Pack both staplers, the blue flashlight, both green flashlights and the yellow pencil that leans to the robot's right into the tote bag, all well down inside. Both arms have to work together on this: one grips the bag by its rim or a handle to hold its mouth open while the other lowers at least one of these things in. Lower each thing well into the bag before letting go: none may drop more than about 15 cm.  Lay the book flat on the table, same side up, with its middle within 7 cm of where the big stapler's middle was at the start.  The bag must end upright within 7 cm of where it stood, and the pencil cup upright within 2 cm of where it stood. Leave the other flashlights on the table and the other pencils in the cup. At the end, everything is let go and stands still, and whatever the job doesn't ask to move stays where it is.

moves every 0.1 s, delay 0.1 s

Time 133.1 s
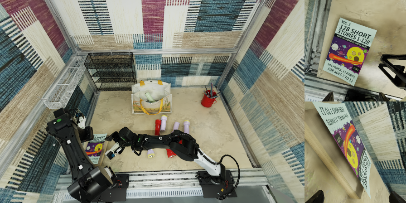C551 R425701327412546509463420548080 L407667323495597522597499525056

R500506501
R500506501
R500506501
R500505501
R500505501
R500505501
R500504501
R500505501
R500505501
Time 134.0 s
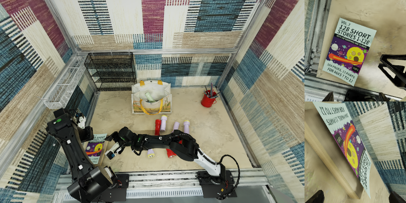C551 R424701327412546509463420548080 L407666323495597523597499525056

R500505501
R501503500
hold
hold
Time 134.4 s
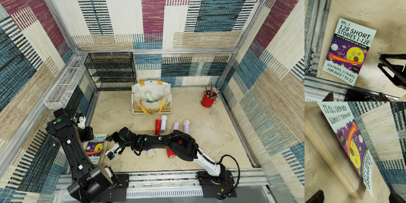C551 R425703327412547509462421548080 L407666323495597523597499525056

hold
hold
hold
hold
